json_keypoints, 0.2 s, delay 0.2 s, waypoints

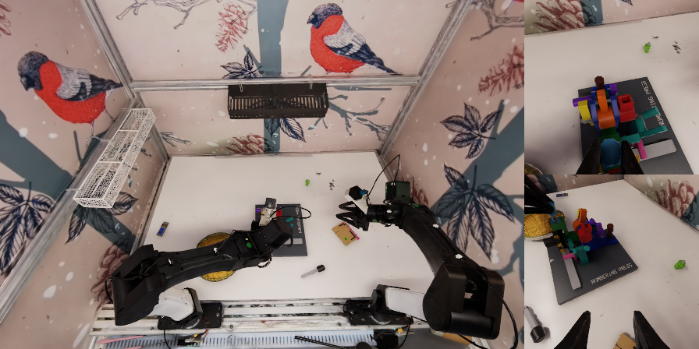R 284 -212 182, 38 77 -52, 89 -45 -1, 35. L 260 38 169, 80 -18 -57, -22 -98 -1, 19. Camera -119 63 883, 64 0 -77, -2 -100 -1
{"right": {"points": [238.1, -303.5, 243.9, 259.2, -199.3, 181.9, 308.5, -224.1, 181.4]}, "left": {"points": [164.0, 59.7, 237.2, 256.2, 19.5, 168.9, 264.7, 57.4, 169.2]}}

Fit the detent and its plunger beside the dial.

{"right": {"points": [238.7, -303.9, 243.8, 258.8, -199.4, 181.8, 308.4, -223.8, 181.3]}, "left": {"points": [162.0, 61.7, 223.2, 254.3, 22.7, 154.9, 262.2, 57.3, 155.0]}}
